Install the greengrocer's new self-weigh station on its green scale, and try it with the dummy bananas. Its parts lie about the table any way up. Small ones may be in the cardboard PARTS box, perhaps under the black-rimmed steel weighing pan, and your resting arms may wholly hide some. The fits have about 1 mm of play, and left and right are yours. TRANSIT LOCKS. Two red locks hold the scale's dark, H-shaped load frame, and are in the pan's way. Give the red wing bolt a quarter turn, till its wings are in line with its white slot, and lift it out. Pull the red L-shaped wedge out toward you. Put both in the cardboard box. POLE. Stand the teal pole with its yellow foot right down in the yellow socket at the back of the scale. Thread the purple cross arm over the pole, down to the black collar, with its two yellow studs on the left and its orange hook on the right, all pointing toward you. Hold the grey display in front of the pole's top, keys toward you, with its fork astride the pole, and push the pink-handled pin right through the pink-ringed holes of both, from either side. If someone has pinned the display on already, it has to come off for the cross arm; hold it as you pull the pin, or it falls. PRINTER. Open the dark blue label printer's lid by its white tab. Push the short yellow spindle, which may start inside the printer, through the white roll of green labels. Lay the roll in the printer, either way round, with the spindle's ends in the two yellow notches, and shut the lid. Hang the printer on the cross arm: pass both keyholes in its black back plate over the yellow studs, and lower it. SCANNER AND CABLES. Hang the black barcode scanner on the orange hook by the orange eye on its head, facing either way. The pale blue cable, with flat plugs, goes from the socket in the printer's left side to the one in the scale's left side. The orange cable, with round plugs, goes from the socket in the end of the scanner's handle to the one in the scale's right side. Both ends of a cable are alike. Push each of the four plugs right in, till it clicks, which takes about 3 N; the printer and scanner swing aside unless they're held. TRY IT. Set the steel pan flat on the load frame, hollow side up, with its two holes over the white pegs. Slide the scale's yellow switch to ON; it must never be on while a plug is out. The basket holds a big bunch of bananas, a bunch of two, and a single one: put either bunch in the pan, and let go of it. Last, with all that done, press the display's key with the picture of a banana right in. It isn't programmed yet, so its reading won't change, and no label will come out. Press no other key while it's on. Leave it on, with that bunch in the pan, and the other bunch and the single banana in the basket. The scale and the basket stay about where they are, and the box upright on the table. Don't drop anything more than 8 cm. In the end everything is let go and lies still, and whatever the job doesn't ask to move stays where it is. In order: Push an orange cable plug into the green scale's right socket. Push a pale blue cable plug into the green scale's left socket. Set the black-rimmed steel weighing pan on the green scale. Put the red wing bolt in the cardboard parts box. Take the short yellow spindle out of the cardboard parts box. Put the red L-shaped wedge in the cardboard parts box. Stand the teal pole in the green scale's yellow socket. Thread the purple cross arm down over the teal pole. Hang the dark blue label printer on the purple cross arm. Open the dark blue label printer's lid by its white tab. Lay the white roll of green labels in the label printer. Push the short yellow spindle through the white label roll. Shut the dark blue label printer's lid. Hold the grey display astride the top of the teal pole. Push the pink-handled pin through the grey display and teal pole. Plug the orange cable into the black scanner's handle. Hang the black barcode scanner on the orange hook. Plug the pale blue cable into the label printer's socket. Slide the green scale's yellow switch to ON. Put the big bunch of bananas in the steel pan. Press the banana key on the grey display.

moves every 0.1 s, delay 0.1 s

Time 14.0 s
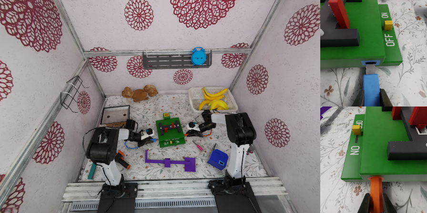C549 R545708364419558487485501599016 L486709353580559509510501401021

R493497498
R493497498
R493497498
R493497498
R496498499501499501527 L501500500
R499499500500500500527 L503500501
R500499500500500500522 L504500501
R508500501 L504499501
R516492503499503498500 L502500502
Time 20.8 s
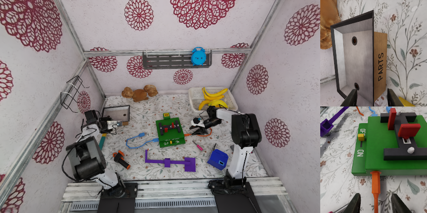C549 R551697364420558487485501599041 L416691379518575564507564424042

hold
hold
hold
hold
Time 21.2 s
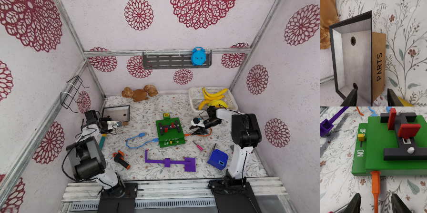C549 R551697364420558487485501599041 L416692379518575564507563423042

L502505507501500500486
L502511512501500500486
L503515515501500500492
L502514513
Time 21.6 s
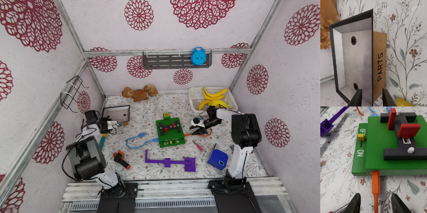C549 R551697364420558487485501599041 L416692380518575564507564423029

L503512513
L503509513
L503510513
L503510512
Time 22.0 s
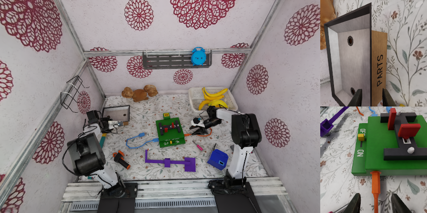C549 R551697364420558487485501599041 L416696382518575564508563423028

L503509512
L503508512
L503508512
L503506510
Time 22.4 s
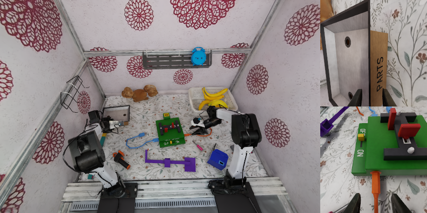C549 R551697364420558487485501599041 L416699384518575564508563423028

L503505508
L503503507
L503503506
L503504506
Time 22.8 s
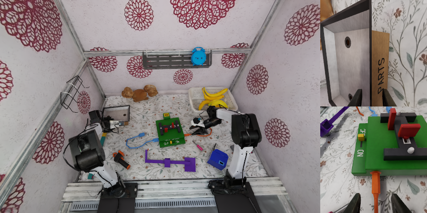C549 R551697364420558487485501599041 L416699385518575564508564423028

L503504506
L502503504
L501501503
hold
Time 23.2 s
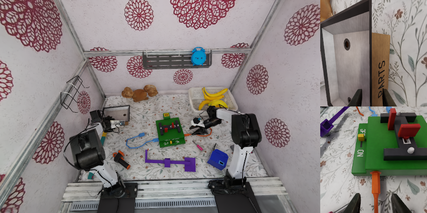C549 R551697364420558487485501599041 L417700386518575564508564423028

hold
hold
hold
hold
R500500500500500500486 L500501499500500500472
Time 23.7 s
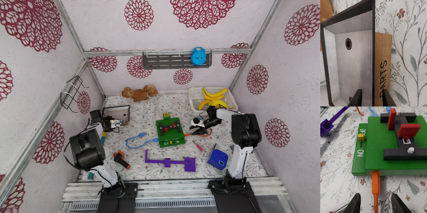C549 R551697364420558487485501599041 L417700386518574564508564424028

R500500500500500500486 L500501499500500500472
R500500500500500500492 L500501499500500500490
L501502498
L501502498
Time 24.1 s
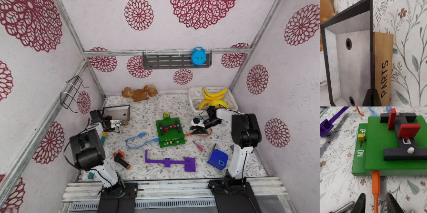C549 R551697364420558487485501599028 L417699387518574565508565424002

L501502498
R495477499496507501500 L504488496
R490455498491513501500 L508475494
R486435498488519502500 L520465487
R483429496484522502500 L532456482
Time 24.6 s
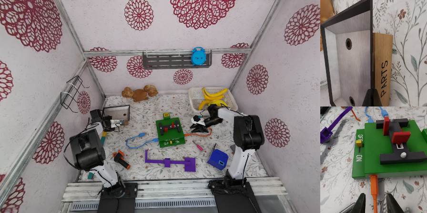C549 R549686365418558494494502600028 L418698385517576562508562422002

R482435495479525503500 L544451478
R482441497476528503500 L550451477505500500499
R481447500474531503500 L553457473505498499499
R480449504475533503500 L553461473504497499499
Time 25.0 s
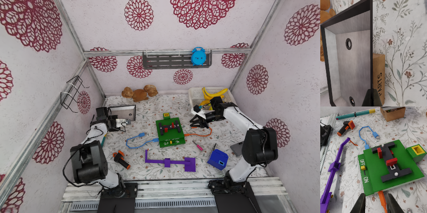C549 R544665362416555503517520596028 L435686377519577561506561421002

R480453507476535502500 L551463473504496499499
R481456510476537501500 L549462475504495499499
R482458513476539500500 L547461475505494499499
R483458515477540500500 L546461475505493499499
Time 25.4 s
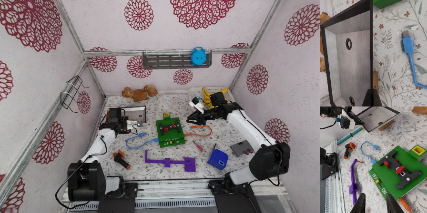C549 R537652360417555513539540583028 L453679369520578559504560420002

R485466516478540500500 L545459477506492499499
R486474516479540500500 L545455480507491498499
R488488515480539500500 L545448483509491497499
R490497515482538500500 L544445484510490496499
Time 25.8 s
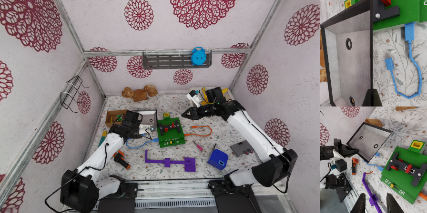C549 R530641360424560525561556556028 L472674358519581556501556417002

R491504516483537500500 L544446483510490496499
R491504517485537500500 L544449484509489496499
R495500518492528500500 L544454484508489497499
R500498520498520500500 L543457484507488497499
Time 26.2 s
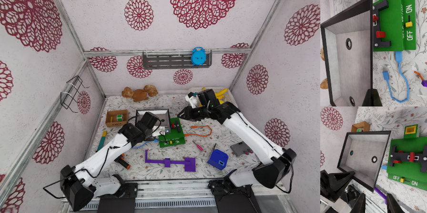C549 R525643358434567533574564520028 L494661348520579558501559419002

R503500520501513499500 L523466493507488497499
R502500519503509499500 L504474503507489497499
R501499517504506499500 L489481510507489497499
R501499516504505499500 L487481512508491498499
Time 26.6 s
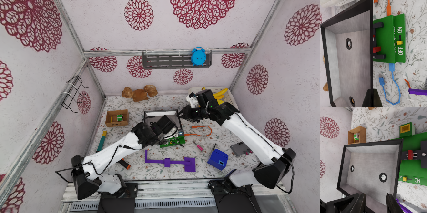C549 R526643359436568535576564513028 L503657343518580558503558419002

R499498515505504499500 L492480512509493497499
R498498512504503500500 L494479512509495496499
R498496508503501500500 L496480511508496496499
R499496504 L499481508507497496499
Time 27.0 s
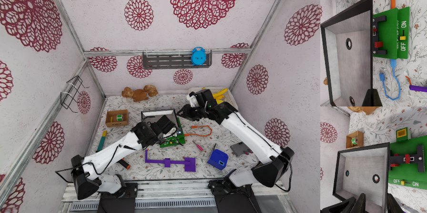C549 R526643363439568540577563511028 L500657345514578561506560421002

R499497501 L501484505506499496499
L502489502504500496499
R500501498 L502495500
L502501499
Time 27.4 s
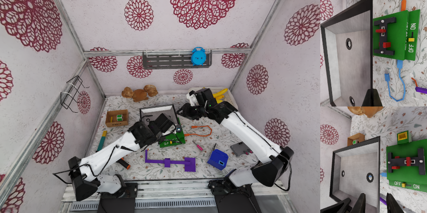C549 R526642363438567541577563512028 L500652346515574565510564424002

R500501498 L502504499
L501505499
L501505499
L501505499
L501505499
L501505499
L501505499
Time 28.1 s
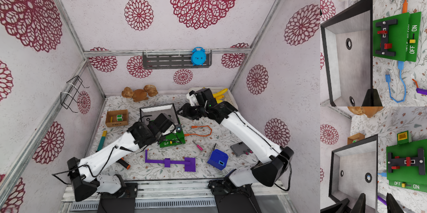C549 R526642363438567541577563512028 L500651346516574566511565425002

L501505499
R496507503 L501505499
R492511506 L501504499
R489514508 L501504499
R491513508 L501503499
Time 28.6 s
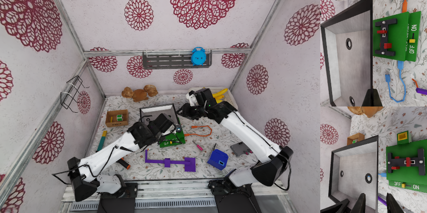C549 R525644364438568540577563512028 L500652346516574566511565425002

R491512506499501500500 L501503499
R492511506 L501502499
R492512507
R492513507498501499500
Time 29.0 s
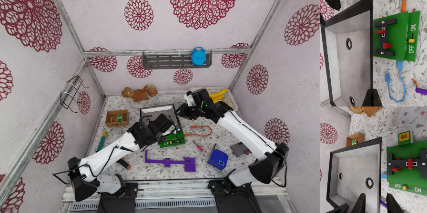C549 R523645365438568540577562513028 L500652346516574565510564424002

R492513507
R492513506
R493508505
R495503505
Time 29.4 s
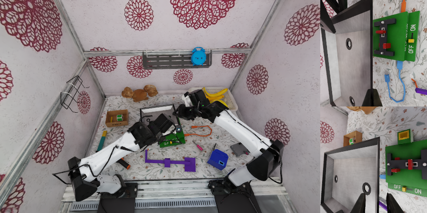C549 R521649366439570538578561513028 L500652346516574565510564424002

R496502504
R497503503
R497503503
R497503503
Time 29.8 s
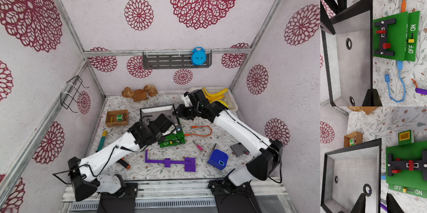C549 R521649367439569539578561513028 L500652346516574565510564424002

R498503503
R499503502
R500503500
R500502500
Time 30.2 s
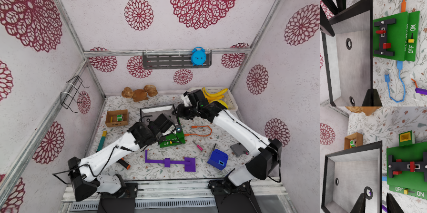C549 R520649368439569540578562512028 L500652346516574565510564424002

R500503499
hold
R500502499
hold
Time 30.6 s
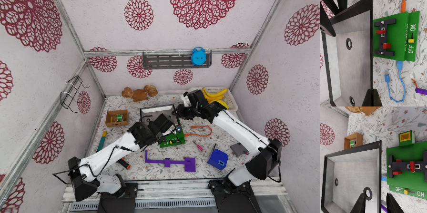C549 R520650368439569539578562511028 L500652346516574565510564424002

hold
R500500500500500500472
R501500500500500500472
R500500500500500500490
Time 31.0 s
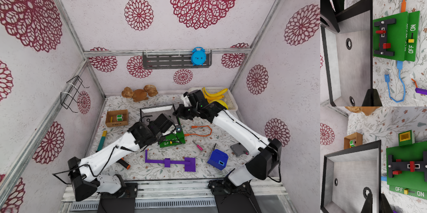C549 R521650368440569540578561511003 L500652346516574565511564424002

R499498499
R499498499
R499498499
R499498499
R499498499
R499498499
hold
R499499499
R499499499
R499499499
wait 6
L500500500499500501525
L500500500499500501525
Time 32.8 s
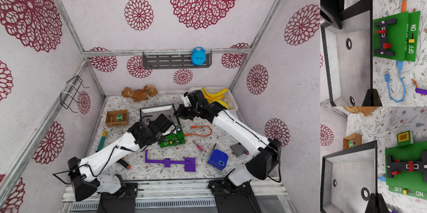C549 R520650368440569540578562511002 L500653346516574565510564424009

L500499501500500500517
R500496502
R500493504
R500494504
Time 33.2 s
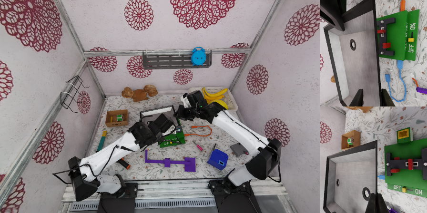C549 R520651367440571538579561511002 L500653346516574565508564424026

R500494504
R500494504
R499494503 L495487489
R499494502 L489477478
R499495502 L476470473
R500496502 L462469470
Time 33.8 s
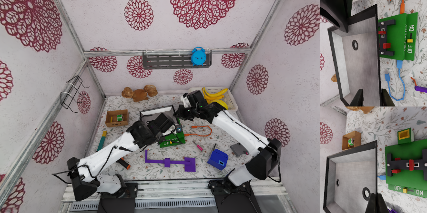C549 R520651367440570538578561511002 L500647343518574565509564424026

R500496501 L455479475499497502500
R499496501 L459490481499497503500
R499496501 L468499488498497505500
R499496501 L474504493497498505500
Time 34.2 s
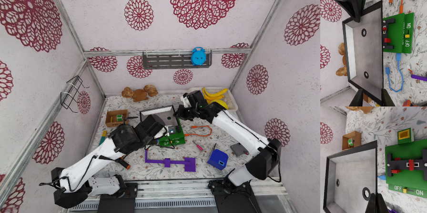C549 R520651367440570539578561511002 L491638336520572566512565425026

R500496501 L478505494497498505500
R500496501 L480503494498499504500
R500497501 L482502493499500503500
R500498501 L482501493499501503500
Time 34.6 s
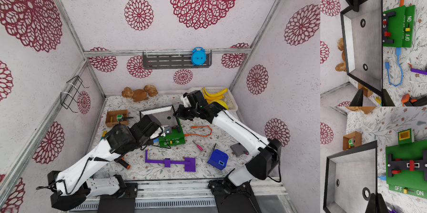C549 R520650367440570539578561511002 L487638336517573566513565425026

L483502493498501503500
L485504494498501504500
L489506494498501504500
L492506495498501503500
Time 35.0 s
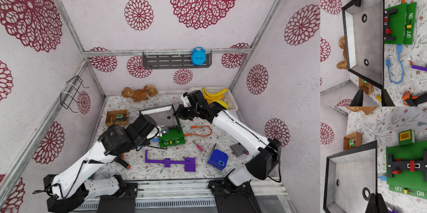C549 R520650367439569539578562512002 L484637335517573567513565425026

L493505495498501503500
L493506495498501503500
L493505496498501503500
L494505496
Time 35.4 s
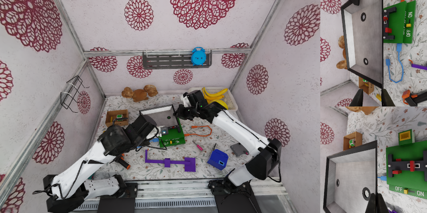C549 R520650367439569539578562512002 L483637335517573566511565425026

L496505497
L498505499
L499505500
L500504500
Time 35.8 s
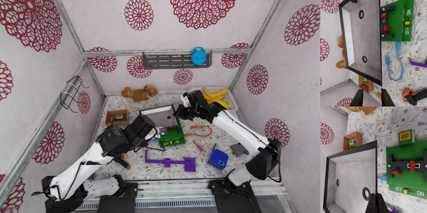C549 R520650367439569539578562512002 L482638334516574566510565425026

L501502500
hold
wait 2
R520511501 L501500500500500500510
R540522502 L501500500500500500510
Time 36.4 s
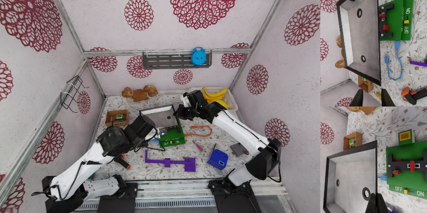C549 R520650368439569539578562512002 L482639334516574565510564424030

R558534502500500501498 L501500500500500500506
R562538498
R555536496501495502498 L510512511496489495500
R549534494502493503498 L520523522493478491500
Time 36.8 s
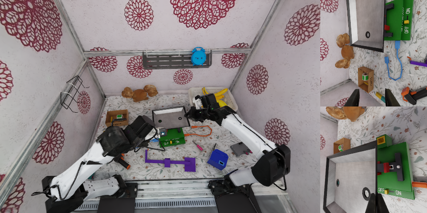C549 R543661371443570543579561505002 L482639334515575565511564424035

R548534493502492503498 L528532531491470487500
R549535492502491503498 L531533535491465483500
R549535492501491503498 L530529537493461481500
R548536490501490504498 L529525537494460479500
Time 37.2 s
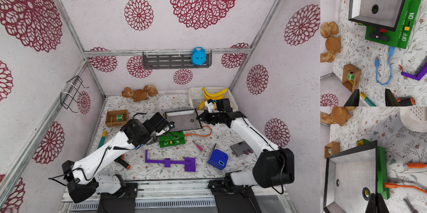C549 R564671373444569547579561505002 L491653343502583556538551423035

R546539489499490505498 L531522538495459479500
R544545487497490505498 L532521538495459478500
R544548485495490506498 L533522537495460478500
R542548483495490507498 L533524536494460478500
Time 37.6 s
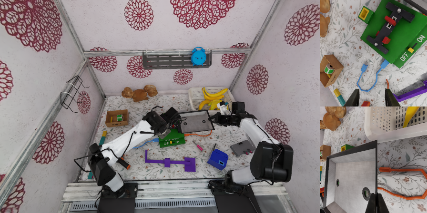C549 R585679376446567550580559508002 L501664354494587549571538441035

R541546482495490508498 L533526534492460479500
R539542482495490509498 L533527534491460480500
R518525483496490510498 L531528532490461481500
R496512483496491511498 L528530529489461482500
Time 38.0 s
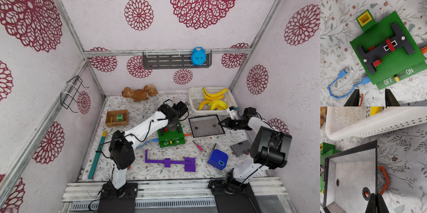C549 R606693376447569549582557508002 L512674366494592540594518471035

R479503481496492512498 L526532527488461483500
R473501481494493514498 L526533527487461484500
R475503480492495514498 L515523516490472489500
R475503481492496514498 L503513504492482495500
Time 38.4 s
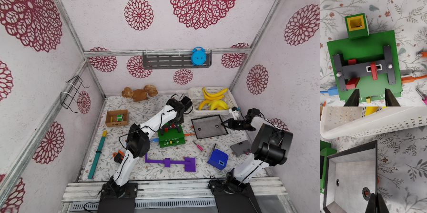C549 R607693376446568549582555513002 L522682376498595532600501501035

R478504482492497513498 L494504494494491499500
R482504484492498511498 L495497496497495500500
R487506485492499509498 L496499498498497500500
R491507487493499506498 L496499499
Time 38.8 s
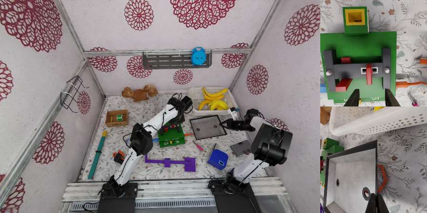C549 R602692374439565546577562515002 L522685376499596527599498512035

R494506491495500504498 L496500500
R498503495497500502498 L497500501
L498501502
L499502501
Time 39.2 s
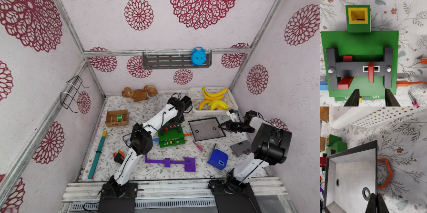C549 R601694371436564542574566512002 L521684376498597526599498513036

R502499501 L500503501
R502499502 L500504500
R502499502 L500504500
R502499502 L500503500
R502499502 L500503500
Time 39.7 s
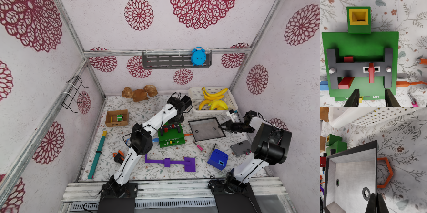C549 R601694371436564542574566512002 L521684376498597526599498513036

R501499502 L500502500
R501499502
R501499502
R502499502 L500511501
R502499502 L499519503
R501499502 L499522504
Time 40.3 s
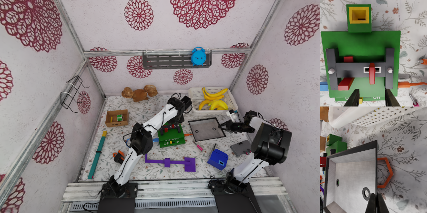C549 R601694372436564542574566512002 L520689375496597523599501513036

L502508506
L504501508504500497500
L505499507504500497500
L503502505503500498500
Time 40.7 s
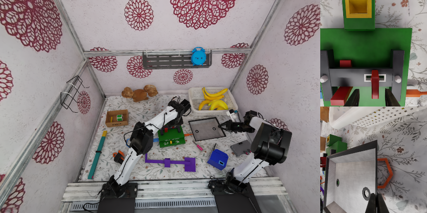C549 R601694372436564542574566512002 L521694376496597524599501514036

L501502504
L501501505
L501501505
L501501505
